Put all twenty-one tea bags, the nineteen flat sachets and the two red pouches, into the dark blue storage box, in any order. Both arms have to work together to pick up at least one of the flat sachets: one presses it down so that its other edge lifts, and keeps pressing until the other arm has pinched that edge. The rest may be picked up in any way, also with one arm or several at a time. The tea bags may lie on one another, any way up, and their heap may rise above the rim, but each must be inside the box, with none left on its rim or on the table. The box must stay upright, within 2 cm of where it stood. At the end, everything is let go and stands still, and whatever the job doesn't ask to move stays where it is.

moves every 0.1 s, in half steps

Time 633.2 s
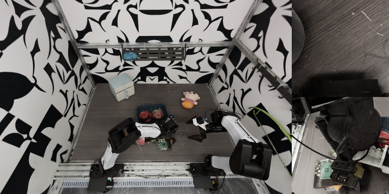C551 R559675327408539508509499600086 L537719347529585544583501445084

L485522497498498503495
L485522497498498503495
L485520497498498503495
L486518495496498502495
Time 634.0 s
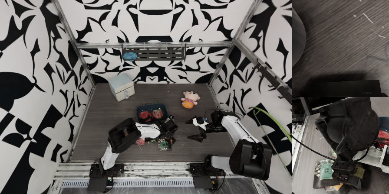C551 R559675327408539508509499600086 L537719348530584546584500445077

L486516492494500505500
L486516492492500507500
L484516491492500507500
L484516491492500507500
L486516492494500505500
L486516492494500505500
L484516491492500507500
L492500477494500508500
L501486461494500508500
L507458456494500505500
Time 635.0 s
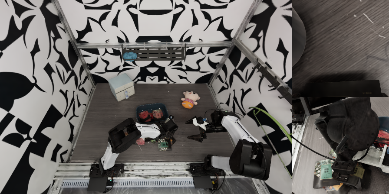C551 R559675327408539508509499600086 L537719347529584546584501446077

L507432453494498505500
L510392463
L512356477500500497500
L517306497503510492500
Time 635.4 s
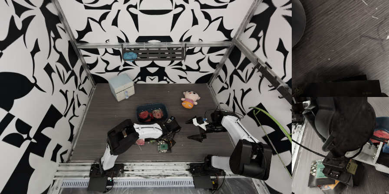C551 R559675327408539508509499600086 L535712342521589541584505445077

L515274503501518491500
L478298531497544498500
L437340556492564507500
L385406590489582515500
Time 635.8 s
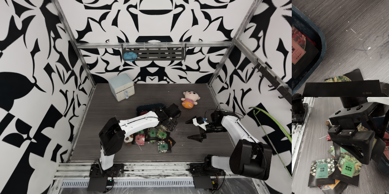C551 R559675327408539508509499600086 L532688351528590534574503433077

L370442603489598515500
L383458593491610506500
L405462586495620496500
L444498553496602492500
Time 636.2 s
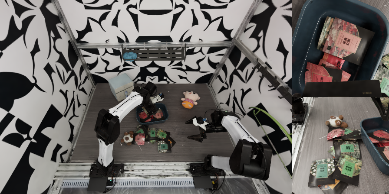C551 R559675327408539508509499600086 L508685373532594515544500410077

L468526526498580489500
L496552495501554488500
L521564485504538488500
L528570493507524488500
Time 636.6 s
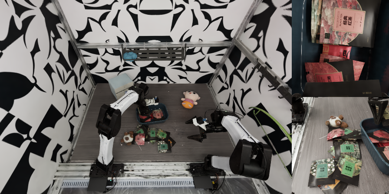C551 R559675327408539508509499600086 L501697373533594502523494403077

L531566508512516487500
L534546518515512486500
L533532519515508486500
L535502520513508485500
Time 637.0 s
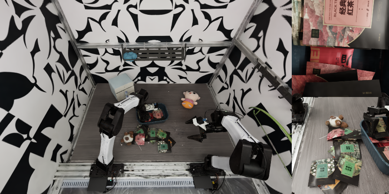C551 R559675327408539508509499600086 L501710372533594500519494402077

L533484516513508485500
L531476515511506485500
L529474508508506489500
L526474504507506490500
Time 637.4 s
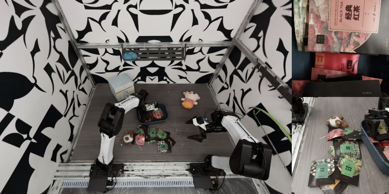C551 R559675327408539508509499600086 L502712374535594503519496402077

L525476503507506490500
L522476504507506490500
L518478503506506492500
L513480502504504495500
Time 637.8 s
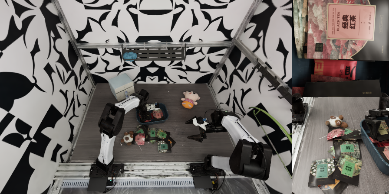C551 R559675327408539508509499600086 L504711373538592503517496401077

L508480503
L504482505
L501484506
L500486503
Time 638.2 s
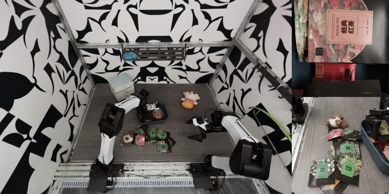C551 R559675327408539508509499600086 L505710374539592503516497401077

L499488502
L499490502
L499494502
hold
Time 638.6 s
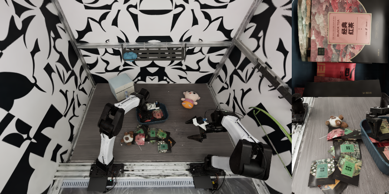C551 R559675327408539508509499600086 L505709374539592504516497401077

hold
hold
L499502502500498500514
L499502502500498500511
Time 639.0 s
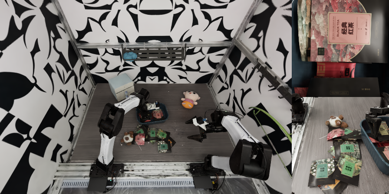C551 R559675327408539508509499600086 L505709374539592504516497401081

L499502502500498500507
hold
hold
hold
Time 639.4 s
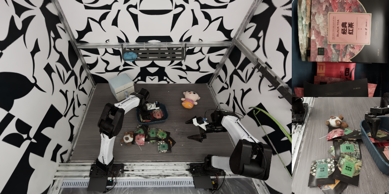C551 R559675327408539508509499600086 L505709374539592504516497401087

L499472502
L499442502
L517420470504512508500
L533412438505524516500
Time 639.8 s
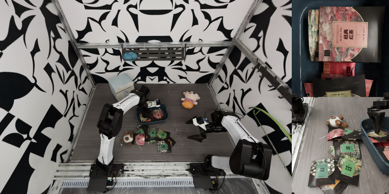C551 R559675327408539508509499600086 L506703375540592505515499401087

L557438385504544528500
L570468353502558538500
L566494345500564544500
L556500352499564546500
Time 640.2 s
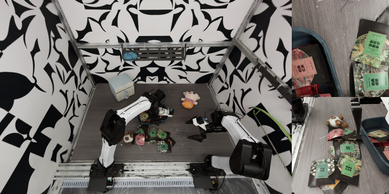C551 R559675327408539508509499600086 L523690352529596499483504402087

L533506390498550540500
L517520419496538536500
L493536455494522532500
L479542482494510528500
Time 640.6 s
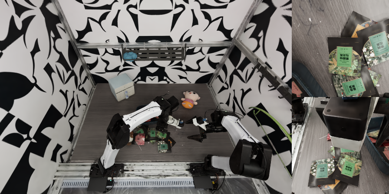C551 R559675327408539508509499600086 L531687338521598495463503407087

L477538498495504521500
L482532501498504516500
L486530502498502513500
L488530503498502513500
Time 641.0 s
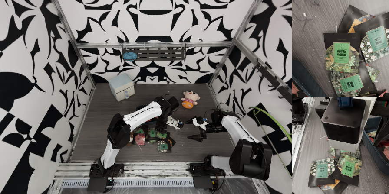C551 R559675327408539508509499600086 L529688338516599495462501407087

L490528503497502510500
L492520501497502508500
L496506502
hold
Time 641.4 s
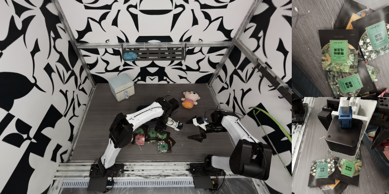C551 R559675327408539508509499600086 L528692338511599493461498408087

hold
hold
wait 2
R505500496490512500500
R509498491483522500500
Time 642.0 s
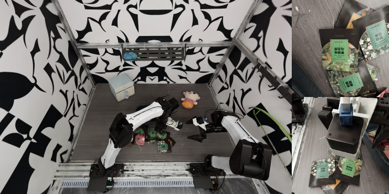C551 R559675326408539509511502599086 L528691338512599493461498408087

R516494482469542502500
R521490478461556506500
R524490478453564513500 L508522499498498506500
R524490480449564519500 L514544498497498510500
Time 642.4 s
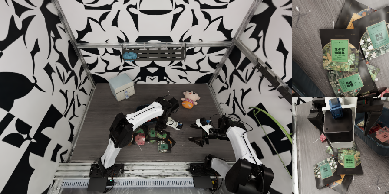C551 R562674323412541526534514593086 L528691338511599493461498408087

R519492484453554523500 L525576496496496519500
R511490485461542526500 L528598493494494525500
R503492490475524521500 L530588492495494524500
R498490493487512515500 L524570488497494520500
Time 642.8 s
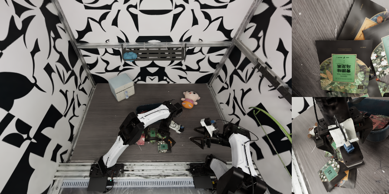C551 R565674321417540539554536576086 L532707339500599489463490408087

R496490499495506511500 L512542487501496513500
R497490500498504506500 L506526485501498508500
R496492502501502506500 L503520482
R496492502 L504524481
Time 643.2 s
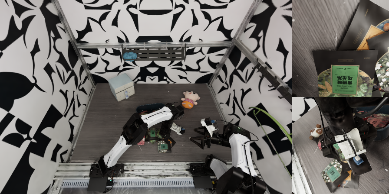C551 R565674321417540540554539575086 L533710339497599490464489407087

R498492503 L503524482
R500496503 L499522484
L498518486
L497518488
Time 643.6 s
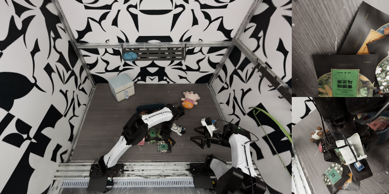C551 R565673321417538540554539574086 L534711338498599490463490407087

L495518486
L495518486
L497516488
L499510492
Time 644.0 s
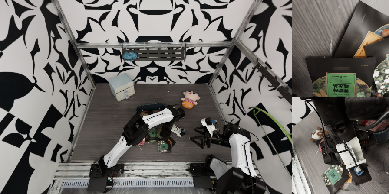C551 R565673321417538540554539575086 L534713337496599490464489407087

L500504497
hold
hold
hold
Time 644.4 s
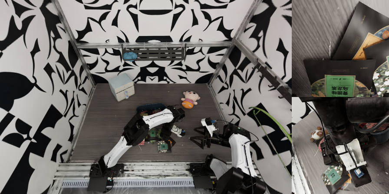C551 R565673321417538540554538575086 L534713337495599490464489407087

L501504498
L502508497
L502514497
L502516497
L502518497
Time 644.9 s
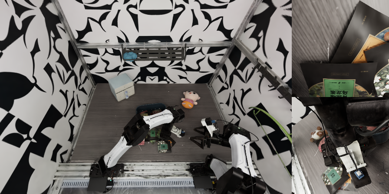C551 R565673321417538540554538575086 L533715336495599489465488407087

L504518498
L504516498
L504514498
L502514497
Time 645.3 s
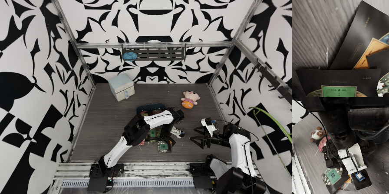C551 R565673321417538540554538575086 L533718336495599490465488407087

L501514498
L500512497
L500510497
L500510497
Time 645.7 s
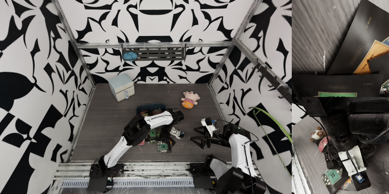C551 R565673321417538540554538575086 L533719336494599490465488407087

L499512494
L498512496
L498512496
L499510494498502499495
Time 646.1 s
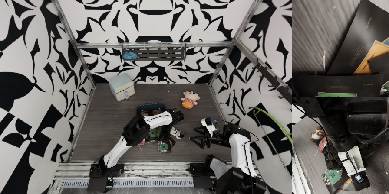C551 R565673321417538540554538575086 L533720336495599490465489407086

L499510494498502499495
L498510493497502500495
L497510490496502499495
L497508490496502499495
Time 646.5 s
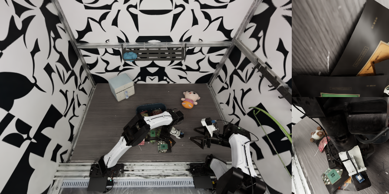C551 R565673321417538540554538575086 L533720336496600492465491407080

L495508489494502501495
L495508486494502501495
L495508486494502501495
L495508486493502502495
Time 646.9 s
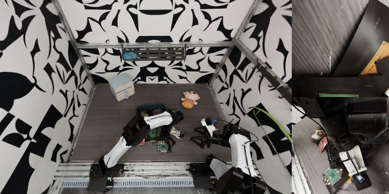C551 R565673321417538540554538575086 L533720337496600493464492407076

L495508486492502501509
L495508486492502501500
L495508486492502501500
L495508486493502502500
L495508486493500502500
L495508486493500502500
L495508486492502501500
L495508486492502501500
L495508486493502502500
L498474486493500502500
